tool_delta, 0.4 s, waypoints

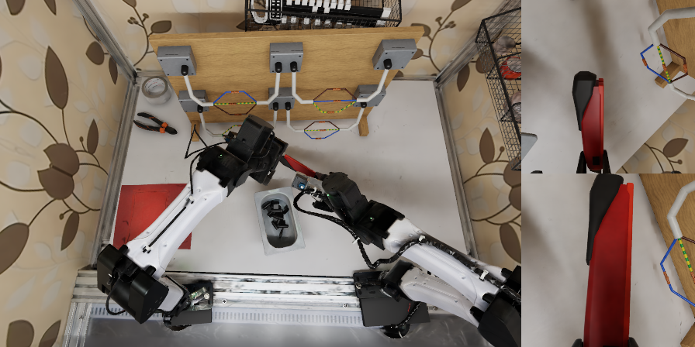R 153 759 237, -28 68 68, 41 -55 73, 23. L 37 683 271, 50 79 35, 42 -57 70, 70. Camera 886, -1 95 32, 100 1 0

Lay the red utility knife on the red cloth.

R524510497498509501477 L503495561501500500499
